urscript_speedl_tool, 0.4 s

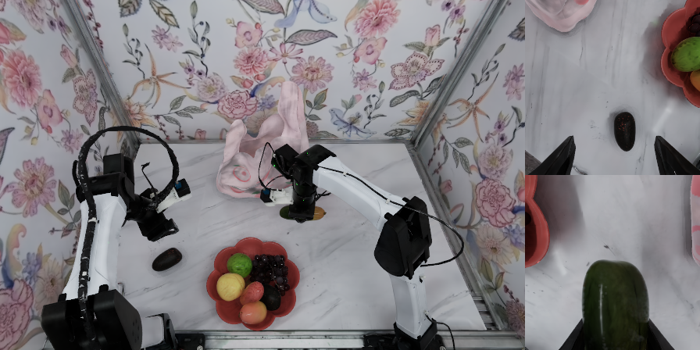R 113 735 465, 5 99 9, 16 -10 98, 48. L -245 670 402, 31 90 31, 53 10 -84, 72. Camera 868, 0 77 64, 100 0 0

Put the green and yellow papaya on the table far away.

speedl(in_tool([-0.084, 0.084, 0.026, -0.06, 0.00, 0.00]), a=5) # right
rq_move(144) # right
speedl(in_tool([0.088, -0.021, -0.030, 0.09, 0.32, 0.00]), a=5) # left
rq_move(58) # left
